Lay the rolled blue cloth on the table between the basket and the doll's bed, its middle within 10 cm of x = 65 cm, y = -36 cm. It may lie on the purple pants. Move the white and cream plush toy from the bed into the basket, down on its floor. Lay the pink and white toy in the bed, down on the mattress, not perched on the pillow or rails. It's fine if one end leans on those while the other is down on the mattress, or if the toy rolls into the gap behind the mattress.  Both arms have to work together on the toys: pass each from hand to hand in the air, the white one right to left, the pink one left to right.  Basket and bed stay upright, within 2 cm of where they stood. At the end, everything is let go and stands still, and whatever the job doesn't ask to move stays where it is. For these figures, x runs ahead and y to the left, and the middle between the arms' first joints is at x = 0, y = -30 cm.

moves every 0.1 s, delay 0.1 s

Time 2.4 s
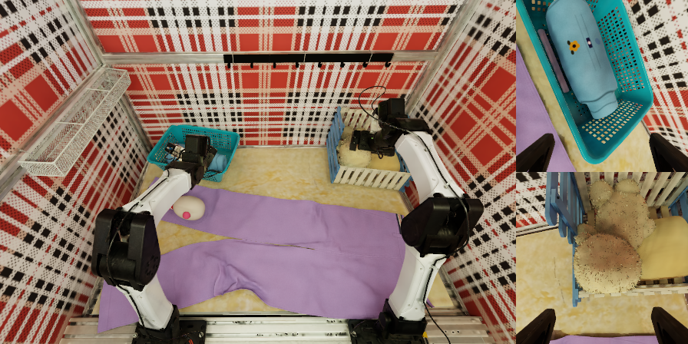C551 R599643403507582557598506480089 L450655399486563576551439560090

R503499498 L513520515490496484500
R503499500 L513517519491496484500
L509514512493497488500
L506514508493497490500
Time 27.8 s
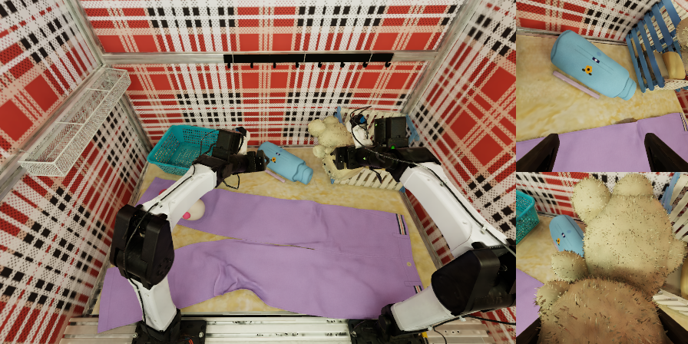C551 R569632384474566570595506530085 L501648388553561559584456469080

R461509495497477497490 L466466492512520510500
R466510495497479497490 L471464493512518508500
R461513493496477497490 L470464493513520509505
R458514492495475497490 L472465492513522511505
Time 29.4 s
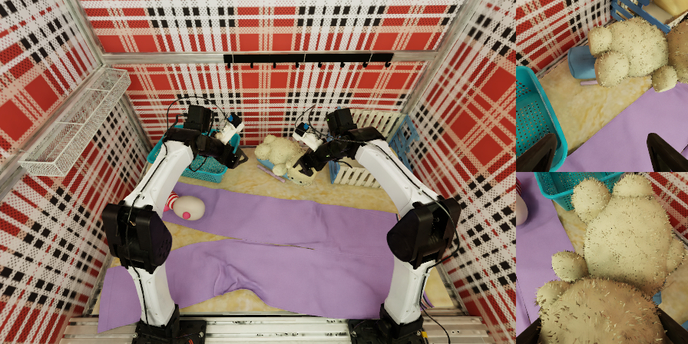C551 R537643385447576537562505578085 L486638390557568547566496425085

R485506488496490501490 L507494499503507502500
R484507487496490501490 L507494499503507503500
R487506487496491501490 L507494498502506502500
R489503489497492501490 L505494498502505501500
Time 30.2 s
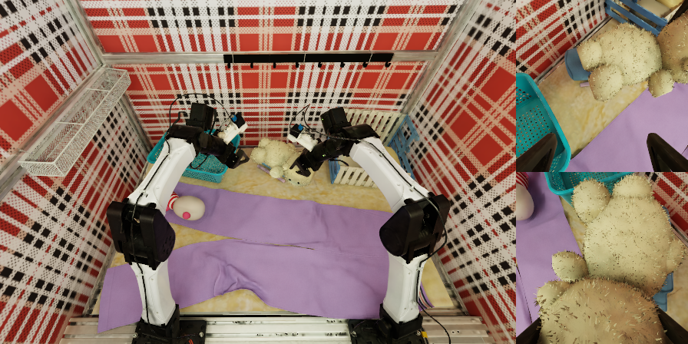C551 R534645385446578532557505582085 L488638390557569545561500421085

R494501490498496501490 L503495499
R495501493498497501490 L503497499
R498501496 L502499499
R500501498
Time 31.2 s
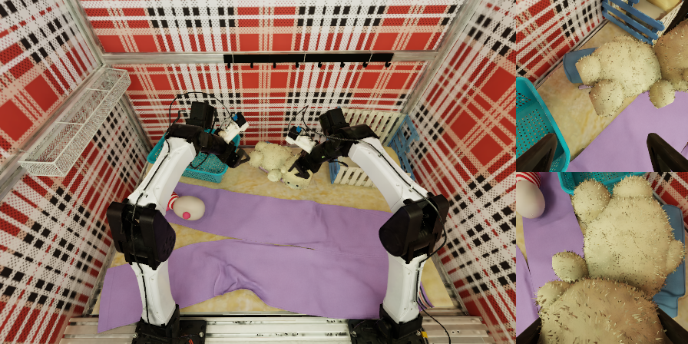C551 R532645382443578528553508585085 L490637390559568544559501420085

L520533514
L516531516500497501500
L514527518501496501500
L508519514501496501500
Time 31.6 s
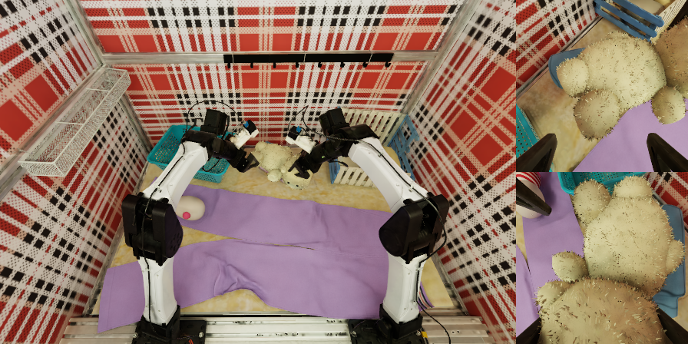C551 R532645382443578528553508585085 L497646392560568541557500418085

L506517512501496501500
L504514511501495501500
L505516511501496501500
L505517510500496501500
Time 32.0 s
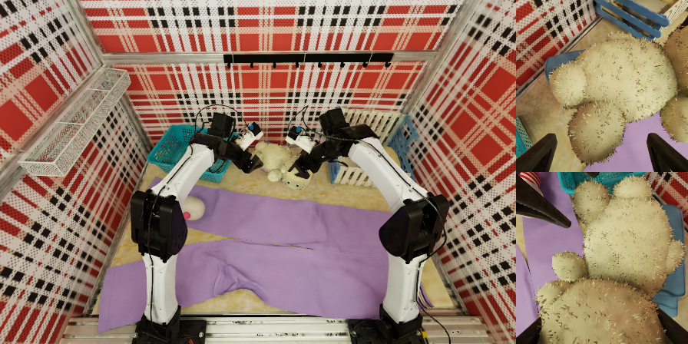C551 R532645382443578528553508585085 L501650395560568542557500418085

L503517509500496501500
L502515508500496501500
L502513508500496501500
L502513508500496501500
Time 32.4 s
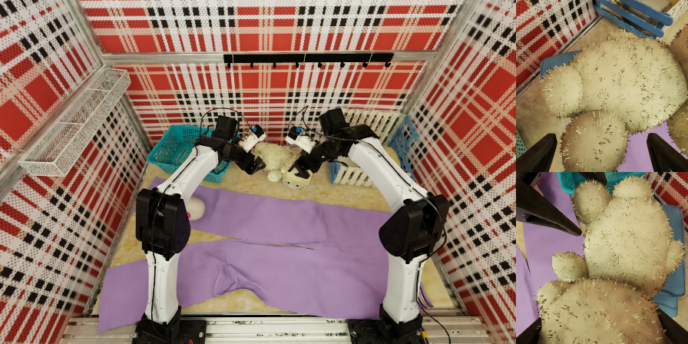C551 R532645382443578528553508585085 L503653396561567542557501418085

L502513507500496501500
L500511506500496501500
L498508505500496502500
L497508505500496502500
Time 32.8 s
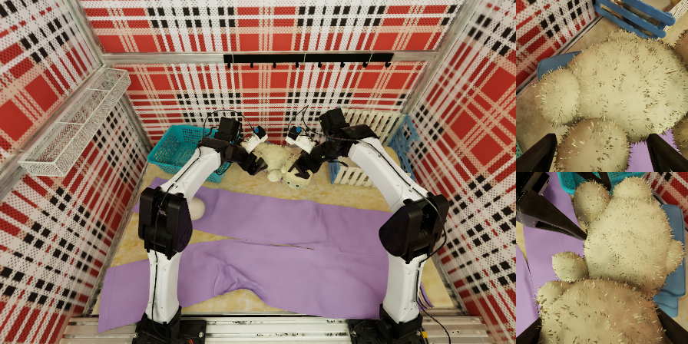C551 R532645382443578528553508584085 L504655397561567543557501418085

L496508504499496502500
L497507504499496501500
L497506504499496501500
L497505504500497501500
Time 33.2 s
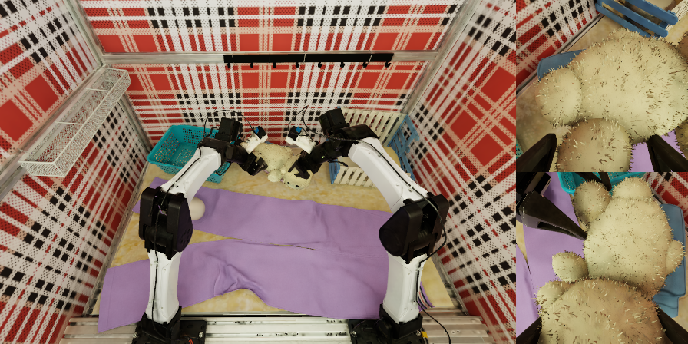C551 R532645382443578528553508584085 L504656397560568543558501418085

L498505502
L499504501
hold
hold
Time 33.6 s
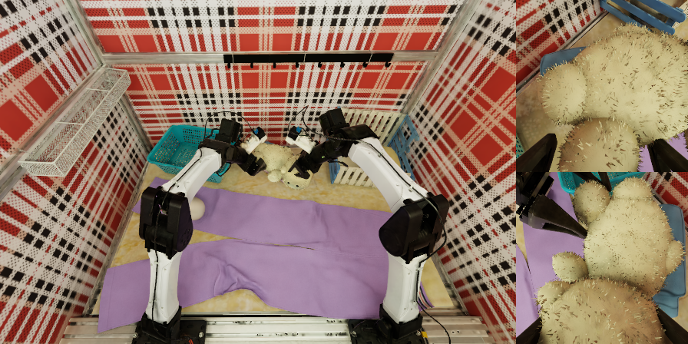C551 R532645382443578528553508584084 L504657398558568544560501420085

L500499500500500500460
L500499499500500500460
L500499499500500500460
L501499499500501500460
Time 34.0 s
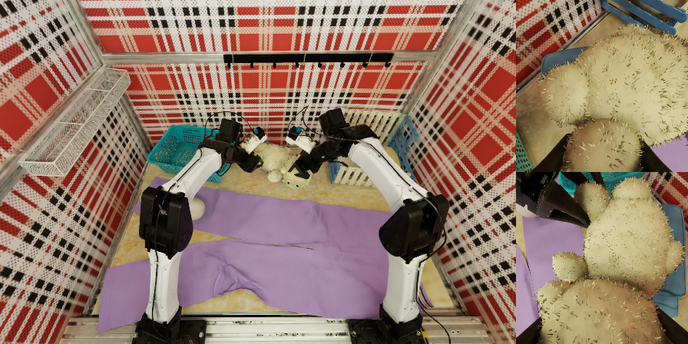C551 R532645382443578528553508585084 L503657398558568545560502420051

L501499499500501500460
L501499499500501500460
L501499499500501500460
hold
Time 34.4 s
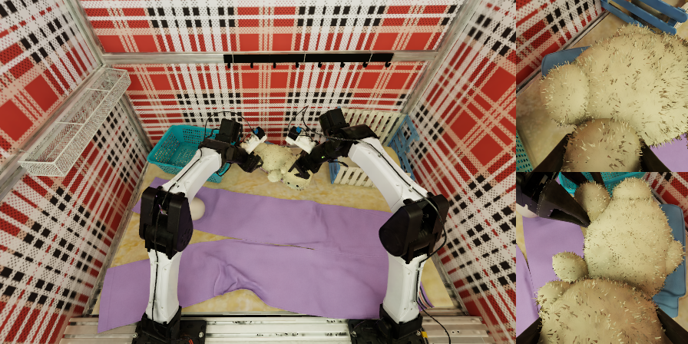C551 R532645382443578528553508585084 L503657398558568545560502420050

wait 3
R500499500501500500514
R500499500501500500506
R500499501501500500505
L501496500
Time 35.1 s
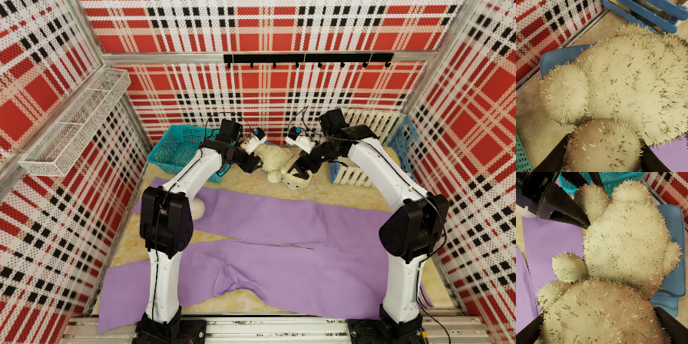C551 R532646382443578528553508585089 L503658398557569544560501420050

L501493500
L501493500
R506491497 L501493500
R512484494 L501493500
R521476488501500502500 L499493501
R531467482503500505500 L497492502502499499490
R533467481503500506500 L495492502
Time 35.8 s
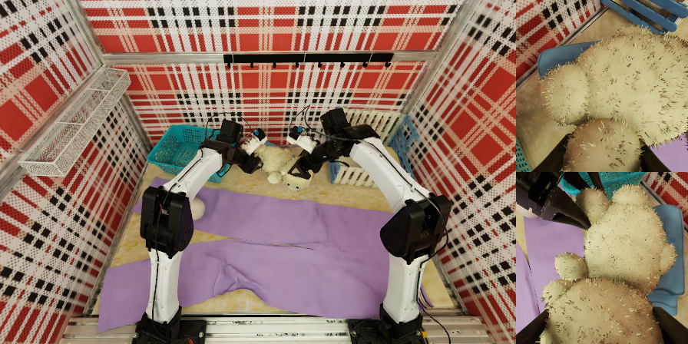C551 R534643382443577529553508584089 L504659398557570543560501420050

R529477475503500510500 L482488507502495498490
R519489470503500513500 L468483511502491497490
R512498471502499512500 L464481511503490497490
R502496473503504511500 L455476513503487497490
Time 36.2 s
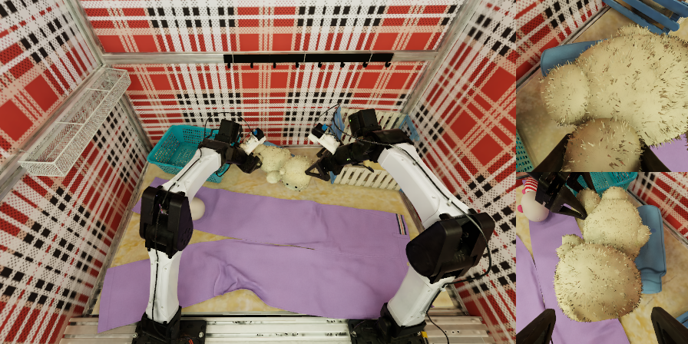C551 R546637374439571534556509582089 L501659399556570544561501421050

R495493475503508510500 L453473512504486497490
R491498469500512509500 L453471513504485497490
R491495479500510507500 L462477509503488497490
R490498479499512505500 L460482510503488498490
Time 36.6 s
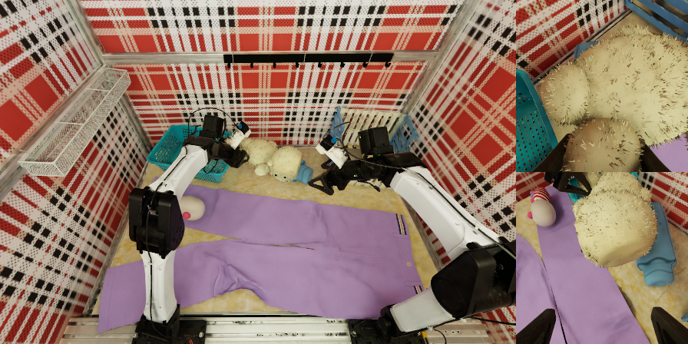C551 R546637364436565541561511578089 L489654403553568551569501428050

R492503479498515504500 L457485511503488498490
R492510470495517504500 L450485513503487498490
R494505478497515504500 L457485511503488498490
R495502481498516504500 L457485511504488498490
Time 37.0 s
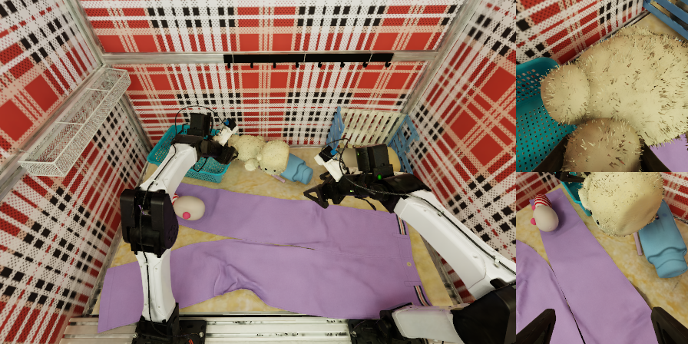C551 R543639355439564547569514571089 L477653406548568556575501434050

R496505480497517504500 L458486511504489497490
R494509473496518504500 L453486513505489497490
R497506480496516503500 L459486512505490498490
R500503487497515502500 L458487513505490497490
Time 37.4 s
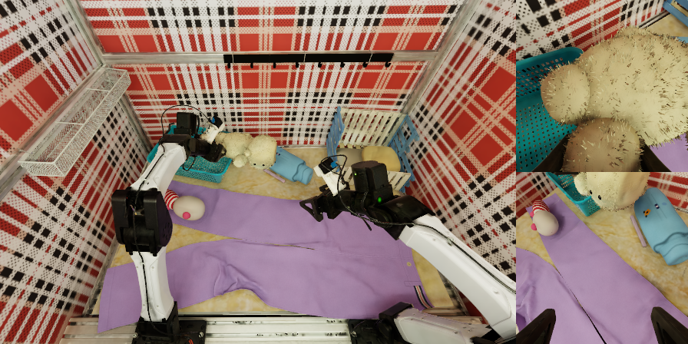C551 R540640346443562553577518562089 L465653409543567560580501440050

R502504493498513502500 L459488514505491497490
R501508490497512501500 L455488517505490497490
R501507492497509501500 L461489516505491497490
R501503497498507501500 L459493517504491497490
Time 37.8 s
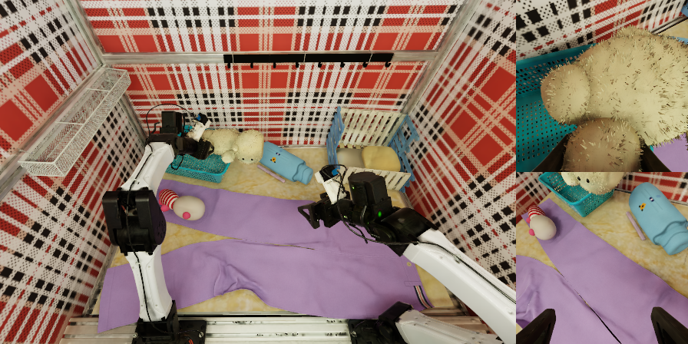C551 R539641342447562558582520554089 L453651412539565565585502447050

R503503501499505500500 L459500517503491497490
R502504500499503500500 L455503519502490497490
R501504499 L460503515502491497490
R500503499 L459501515502491497490
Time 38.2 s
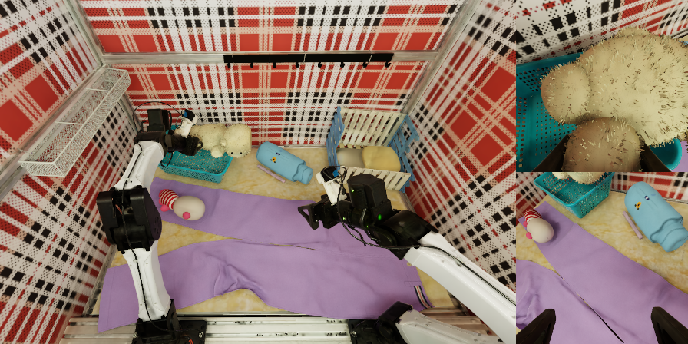C551 R540641342449562559584521550089 L442650416534564569588503453050

L458500515502491497490
L453499517503490497490
L460502512501491497490
L461511512500492497490
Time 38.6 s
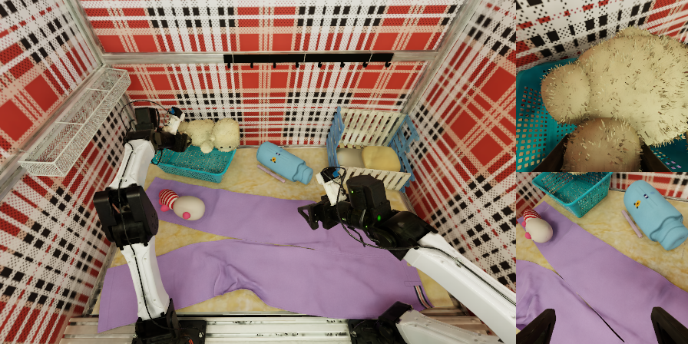C551 R540641342449562560584521550089 L430649420529561573591504460050

L462518514499494497490
L465520515499495497490
L471531513497499497490
L479539511496502498490
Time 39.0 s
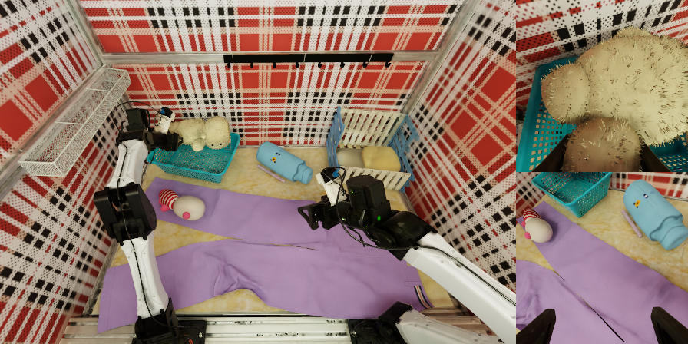C551 R540641342449562560584521549089 L421653425526561574593503464050

L486544511496506499490
L491535507497505499490
L493535504497503500490
L492530503498502500490
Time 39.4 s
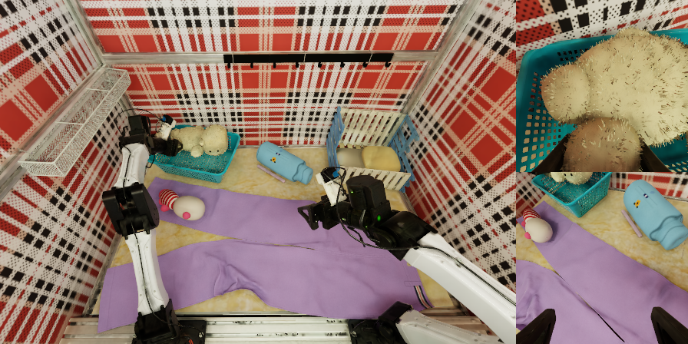C551 R540641342449562560584521549089 L418665428530565570591501460050

L491529505499501500490
L491532506498501500490
L490529506
L491518505
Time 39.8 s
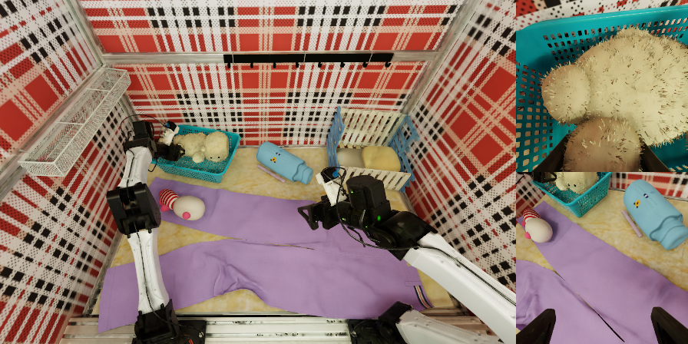C551 R540641342449562560584521549089 L418674429531567567590501457050

L491512504
L491510504501499500490
L491512504
L491515504
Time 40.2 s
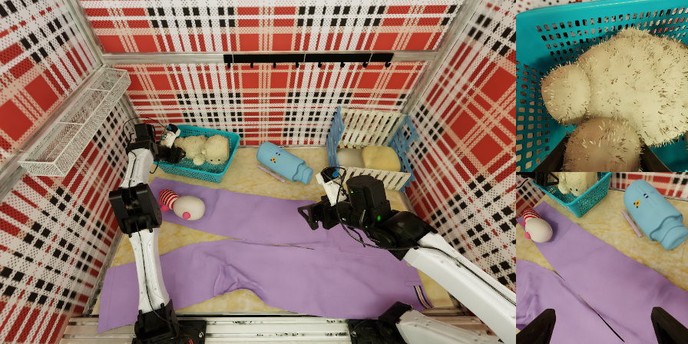C551 R540641342449562560584521549089 L418677429532568566590501456050

L492515504500498500490
L492515504
L492515504
L492512504
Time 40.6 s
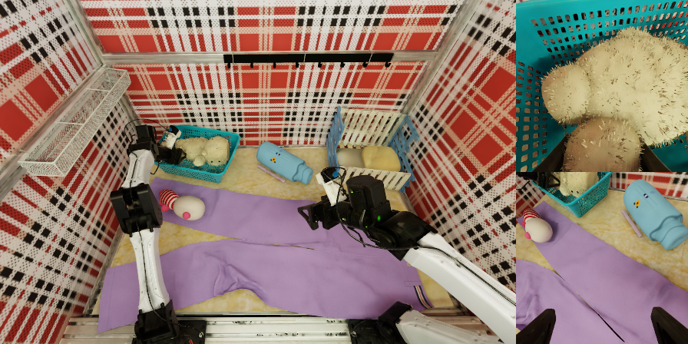C551 R540641342449562560584521549089 L418679430532568566590501456050

L492511503
L492509503
L492508503
L492508503
